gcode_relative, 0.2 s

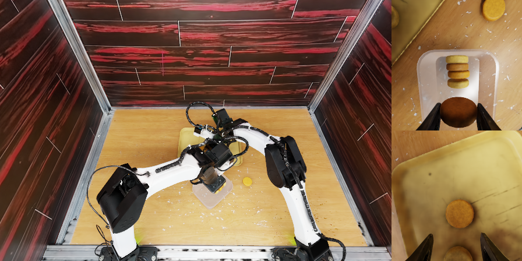R 450 19 43, 15 51 -85, 93 -36 -5, 57. L 247 -2 98, 18 -22 -96, -75 -66 2, 41. Camera -116 57 885, 62 1 -78, 1 -100 -1

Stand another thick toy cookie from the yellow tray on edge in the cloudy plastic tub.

T1 G91 G1 X-0.4 Y-0.5 Z0.0 A-0.1 B0.1 C0.1 S58.4
T2 G91 G1 X0.2 Y-0.5 Z0.1 A-0.2 B-0.1 C0.0 S33.9
